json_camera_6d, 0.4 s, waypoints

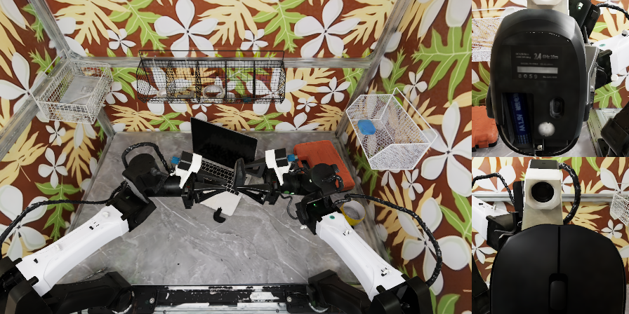R 13 53 598, -99 -11 -9, 3 -78 63, 56. L -37 71 605, 100 -1 -1, 0 76 -65, 22. Camera 885, 0 -62 -78
{"right": {"position": [0.013, 0.053, 0.598], "rotation": [0.136, -0.618, -0.774, 0.027, -0.779, 0.626], "gripper": 0.056}, "left": {"position": [-0.037, 0.071, 0.605], "rotation": [-0.010, -0.652, -0.758, 0.004, 0.758, -0.652], "gripper": 0.022}}

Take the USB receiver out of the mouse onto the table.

{"right": {"position": [0.013, 0.053, 0.598], "rotation": [0.136, -0.616, -0.776, 0.027, -0.780, 0.625], "gripper": 0.015}, "left": {"position": [-0.020, 0.077, 0.610], "rotation": [0.005, -0.667, -0.745, -0.033, 0.745, -0.666], "gripper": 0.021}}
